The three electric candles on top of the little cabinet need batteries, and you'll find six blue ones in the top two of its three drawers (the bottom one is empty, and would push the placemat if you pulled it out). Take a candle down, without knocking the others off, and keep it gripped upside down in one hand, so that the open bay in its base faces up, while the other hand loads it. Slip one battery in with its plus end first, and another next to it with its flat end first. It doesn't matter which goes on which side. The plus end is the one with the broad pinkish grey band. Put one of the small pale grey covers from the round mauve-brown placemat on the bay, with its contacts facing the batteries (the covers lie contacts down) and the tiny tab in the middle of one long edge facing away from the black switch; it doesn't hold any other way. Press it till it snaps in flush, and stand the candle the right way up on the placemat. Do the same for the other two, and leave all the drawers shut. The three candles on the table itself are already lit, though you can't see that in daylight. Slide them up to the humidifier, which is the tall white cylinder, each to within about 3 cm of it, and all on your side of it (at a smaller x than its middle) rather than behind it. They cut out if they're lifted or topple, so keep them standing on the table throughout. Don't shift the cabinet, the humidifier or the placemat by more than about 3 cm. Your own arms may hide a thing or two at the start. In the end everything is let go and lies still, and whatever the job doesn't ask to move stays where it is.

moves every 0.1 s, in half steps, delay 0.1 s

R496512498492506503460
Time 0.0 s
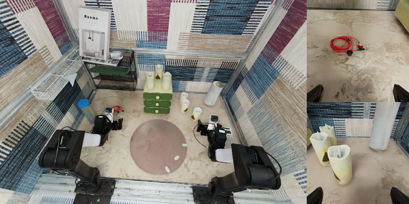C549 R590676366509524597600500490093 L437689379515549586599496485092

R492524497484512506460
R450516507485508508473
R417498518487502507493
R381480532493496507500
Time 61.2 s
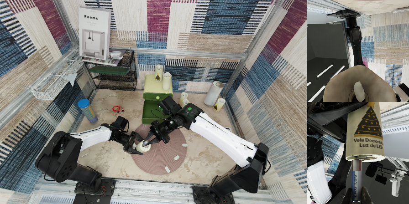C549 R492636310425558469558536427014 L492664314591510460541487590052

R505502506 L502486500499502494490
R505502506 L500488500499502494490
R505502506 L500488500499502494490
R505502506 L502486500499502494490
R505502506 L502488502499502494490
R505502508 L502488502499502494490
R505502508 L502488500499502494490
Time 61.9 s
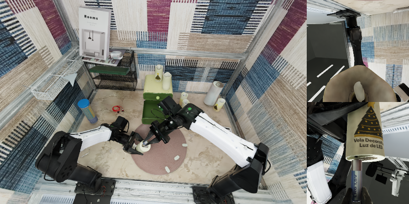C549 R492636310425558469558536427014 L492664314591510460541487590052

R505504508 L502488500497502494490
R505504508 L500488498497502492490
R505504508 L500488498497502492490
R505504508 L500490498495502492490
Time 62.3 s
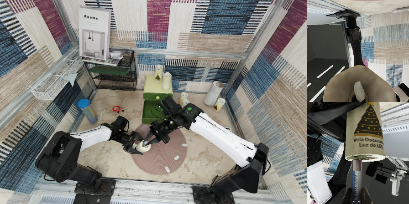C549 R492636310424557468558536427014 L493664314591510460541486590052

R511494505502504496490 L499494494495502494490
R515474492 L497502490494502497490
R519458492500504500490 L495506490492500499490
R520448498502506502490 L493506491492500501490
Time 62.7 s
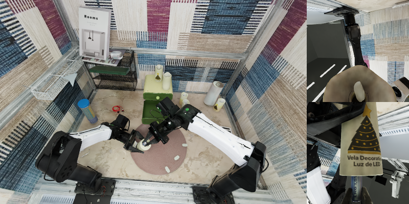C549 R491639311426559469559535427014 L493661315591508459541483589052

R515450488502504502490 L493508491492500501490
R510456483500502502490 L493512491492500503490
R509460485 L493514493494498505490
R509458491503502506490 L496512496
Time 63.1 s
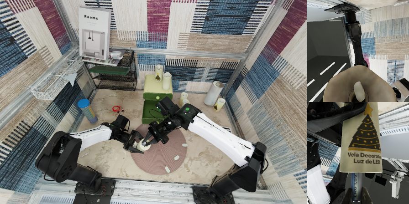C549 R491638310426560469559534427014 L493661314591506458542485589052

R510464495503502506490 L498508500
R510470501503502508490 L500504504
R508476503503502508490 L501502506
R507480505503502508490 L503502506
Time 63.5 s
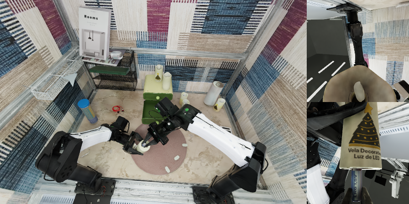C549 R491638309427560468559533427014 L493662313591505458542488590052

R507486505503502508490 L502502504
R507488505501502506490 L502502504
R508484503501502506490 L500502504
R510480501 L500504504
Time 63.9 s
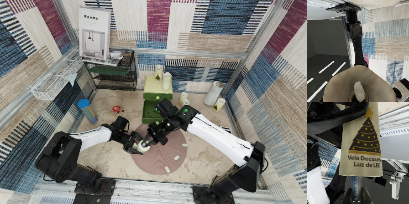C549 R490640310427560469559534427014 L493662313591505458542486590052

R510478501 L500504502
R510476501 L500504502
R512476501 L500504502
R512476501 L500506502
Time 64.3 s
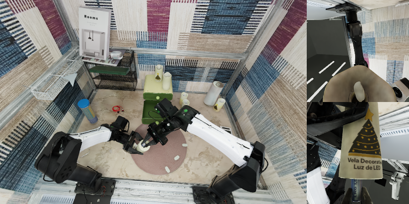C549 R490640310427560469559534427014 L493662313591505458542486590052

R510476501 L500504502
R510478499 L500506504
R510480499 L500506502
R508482499 L500508502
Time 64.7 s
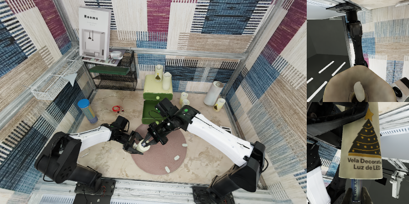C549 R490639310426559468559534427014 L493661313591505458542487590052

R508484499 L500508502
R508486499 L500510502
R506490499 L500510502
R504494502 L500510502
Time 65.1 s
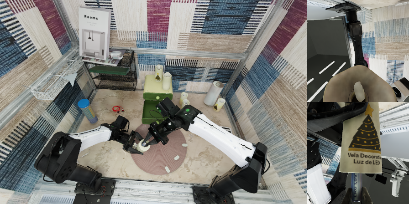C549 R491638310425558468558535427014 L493661313591505458542486590052

R504494502 L500508502
R504494502 L500508502
R502496502 L500506500
L500506500
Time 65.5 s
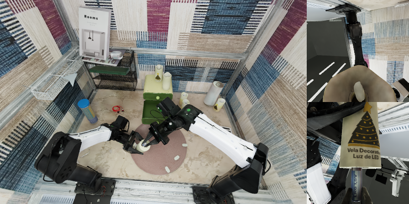C549 R491637309425558468558535426014 L493661313591506459542486590052

L500504500
L500504500
L500504500
R498500504 L500504500
L500504500
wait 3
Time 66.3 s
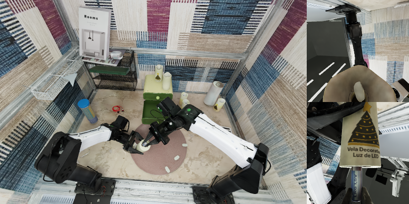C549 R492637309425559469558535426014 L493662314591506459542486590052

hold
R493506507
R489512511504500504490
R489522511
R487532513502500502490
R487534513
R489532511
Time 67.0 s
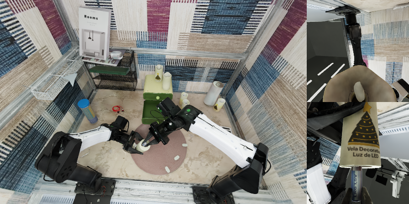C549 R491638310425559469558535426014 L492663314591507460541487590052

R489528511 L502494500
R489526509 L502492498
R489524509500500500518 L502492498
R489524509500500500518 L502492498
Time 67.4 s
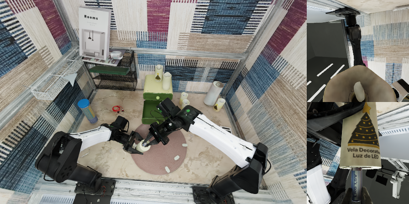C549 R492639310425559470558535426015 L492663314591508460541487590052

R492524503498498500515 L502492498
R489522473488488501500 L500490502
R500508464488484501500 L500492502
R509496465492482501500 L500492504
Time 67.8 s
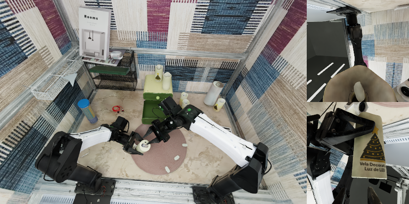C549 R493641316425562477554538425030 L492663313591507459541487590052

R521490472506476499500 L500494504
R528480477518470500500 L500494504
R539484486536460500508 L500494504
R547494485548450497508 L500494504
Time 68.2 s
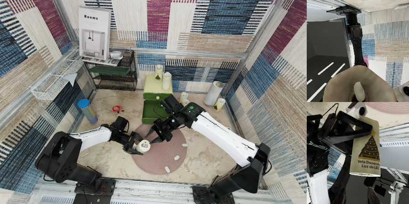C549 R496639317428566479559543432032 L492663313591507459542487590052

R559506488558442492505 L502496504
R567508491565436489500 L500498504
R576514496567432487500
R580518500567428483500
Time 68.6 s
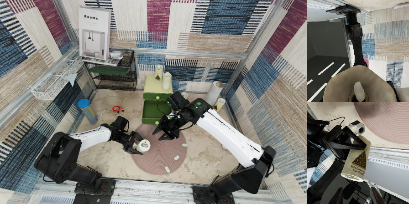C549 R507640321436576487573556462038 L492662313591507459541486590052

R585528504564424479500
R585538508562422476500
R585554510555418470500
R585566508549416467500
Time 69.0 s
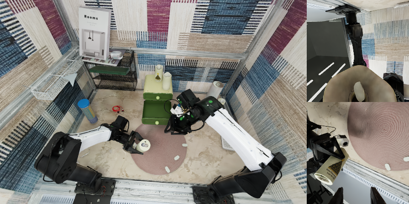C549 R522642327448585501585552506038 L493662314591507459541486590052

R581578508541414464500
R577584510536412462500
R567588511530408463500
R560590514527406465500
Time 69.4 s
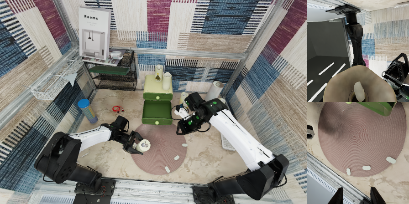C549 R539653332467594507585527544038 L493662314591507459541486590052

R548596513521404468500
R540604514515402468500
R527610509507402471500
R517618508501404472500
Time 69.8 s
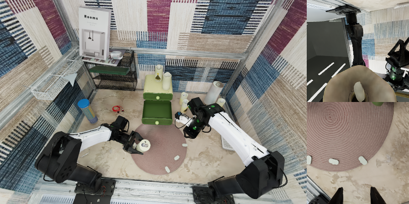C549 R550665336482598510567505574038 L493662314591507459542486590052

R506620499494410477500
R499618490490414479500
R492602483487428487500
R486588477483438492500
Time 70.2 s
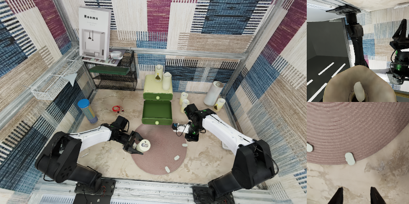C549 R556683338498600507529494596038 L493662314591507459542486590052

R479568474484454498500
R477556470482464500500
R474544464482472502500
R472538463480478504500
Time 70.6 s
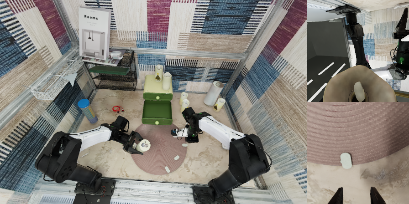C549 R558690339504600506511493599038 L493662314591507459542486590052

R472534461480484506500
R474532460479488506500
R474530458479490508500
R474530458479490508500
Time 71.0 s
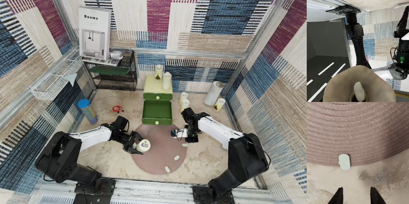C549 R558691340505600507507493599038 L493662314591507459542486590052

R474528458479490508500
R476524462481492508500
R479514472487494509500
R486506483493498507500
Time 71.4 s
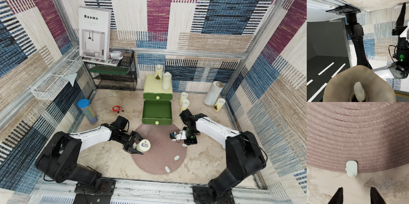C549 R556694337504600502503498600038 L493662314591507459542486590052

R493502489494500505500
R497498492
R500498496
hold
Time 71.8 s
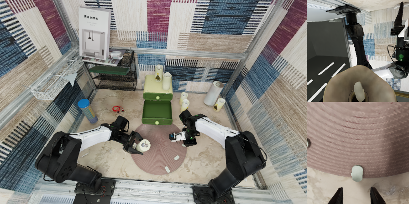C549 R554694335501600499502501600038 L493662314591507459542486590052

hold
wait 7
R495510511504498500500
R492522519506496501500
R491534515506496501500
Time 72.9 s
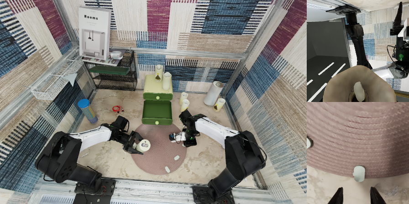C549 R554695335501600498502502600038 L493662314591507459542486590052

R493540509504496500500
R498536500
R500530498
R502518500
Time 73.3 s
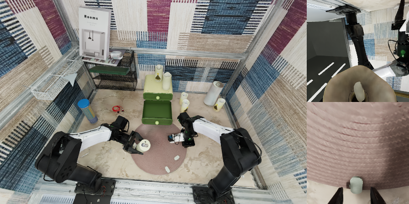C549 R553700336501600498501502600038 L493662314591507459542486590052

R502512502
R502508502
R504508500
R504508498
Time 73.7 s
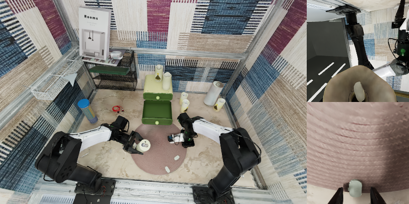C549 R553700336500600499501501600038 L493662314591507459542486590052

R504508498
R504506498
R502504500
hold
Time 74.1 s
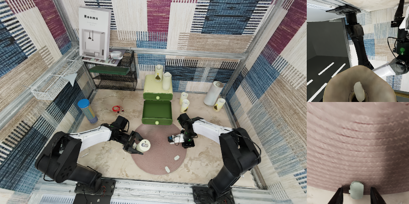C549 R553701336501600499501501600038 L493662314591507459542486590052

hold
hold
R502504500
R502508498
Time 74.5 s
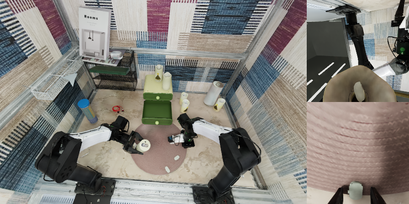C549 R553702336501600500500500600038 L493662314591507459542486590052

R502508498498500500462
R500506500498500500462
R500502502498500500484
R500502500498500500485
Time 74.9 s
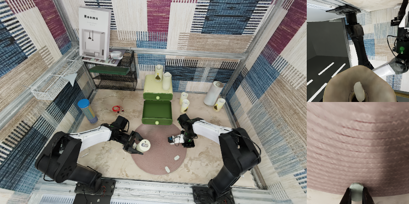C549 R553702336501600500500500600016 L493662314591507459542486590052

R504500496496500498485
R505500489492502499490
R510484481489504495490
R513470473485508493490
R511430473489514493490
R506392479495520492490
R490348485508524495490
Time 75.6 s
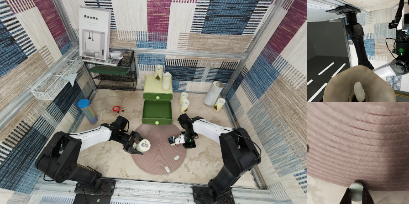C549 R555699333504600494502506600016 L493662314591507459542486590052

R478324484516526498490
R459322474518522500490
R450332463516518500490
R431350453514514503490
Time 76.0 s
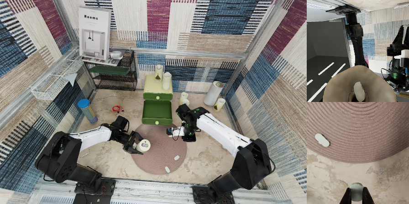C549 R547673334502600506508494599016 L493662314591507459542486590052

R422360447515512505490
R406374443515510511490
R396384444516510515490
R382408446514510519490
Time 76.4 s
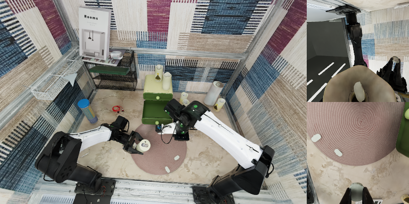C549 R532653328497599515506485599016 L493662314591507459542486590052

R370424449514512521490
R372442450511516525490
R377452454511518527490
R406468465507520525490
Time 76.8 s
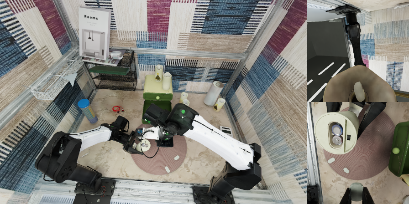C549 R507640316484596522504478597017 L493662314591507459542486590052

R423478476506520523490
R445488495506518521490
R454490507506514521490
R468504517506512516490
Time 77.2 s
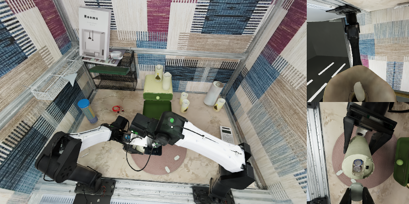C549 R496639310479595524509478597017 L493662314591507459542486590052

R478520518505510510490
R485522516503508506490
R489510515503508508490
R489494515505508510490
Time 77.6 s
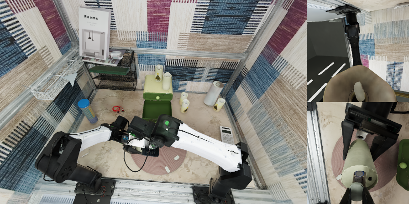C549 R494644311480595524511478597017 L493662314591507459542486590052

R489488513505508510490
R493486513505506510490
R493486513505506510490
R493486513505506510490
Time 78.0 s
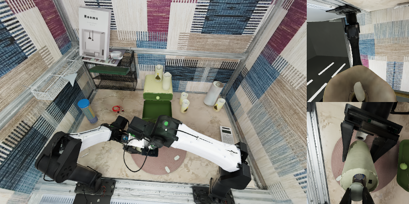C549 R494644311480595524511478597017 L493662314591507459542486590052

R493486513505506510490
R495488511503506508490
R495488509503504508490
R495488507503504508490
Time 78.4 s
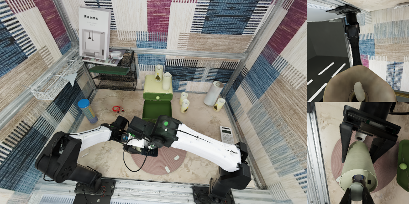C549 R494644311479595525513477597017 L493662314591507459542486590052

R494488505503502508490
R494490505503500506490
R498496502
R506502499
